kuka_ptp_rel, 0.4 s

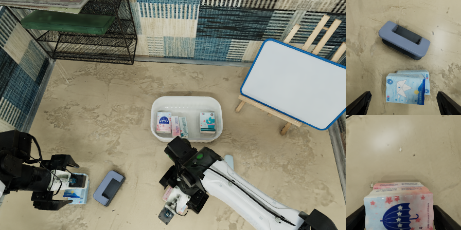R joints 46 111 78 -56 -21 -102, 207 -9 44, -27 27 -92, 55 83 8, 90. L joints 17 77 54 -68 22 107, 214 303 97, 7 -37 -93, -100 -2 -7, 91. Camera 145 -3 762, 42 4 -91, 8 -100 -1

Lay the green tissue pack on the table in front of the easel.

R: PTP_REL {A1 0.21, A2 -1.77, A3 2.63, A4 -4.21, A5 0.27, A6 0.24}
R: GRIP(91.7)
L: GRIP(91.6)
